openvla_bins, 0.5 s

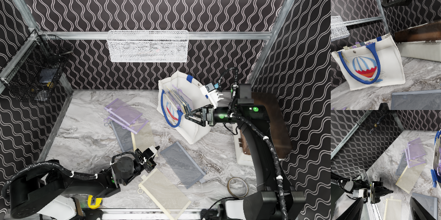R 98 18 690, -90 1 44, 43 -14 89, 69. L -35 167 797, 67 -49 56, 68 71 -19, 0. Camera 885, 0 -63 -78

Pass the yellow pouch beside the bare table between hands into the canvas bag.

128 129 128 126 127 129 191 129 129 126 129 129 129 0
